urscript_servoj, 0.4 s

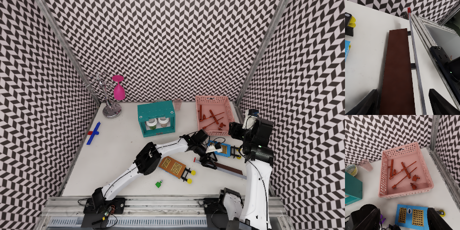R joints -21 53 59 -37 -19 4, 298 -363 288, 86 0 -50, -13 -97 -22, 63. L joints -58 159 134 -28 56 15, 208 -293 36, -52 -74 -43, -82 31 48, 69. Camera -119 -55 878, 64 1 -77, 0 -100 -1
servoj([-0.3749, 0.9209, 1.0229, -0.6466, -0.3257, 0.0630]) # right
rq_move(83) # right
servoj([-1.0152, 2.7664, 2.3423, -0.4829, 0.9793, 0.2631]) # left
rq_move(68) # left

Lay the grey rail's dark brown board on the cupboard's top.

rq_move(84) # right
servoj([-1.0240, 2.7838, 2.3590, -0.4751, 0.9699, 0.2525]) # left
rq_move(67) # left
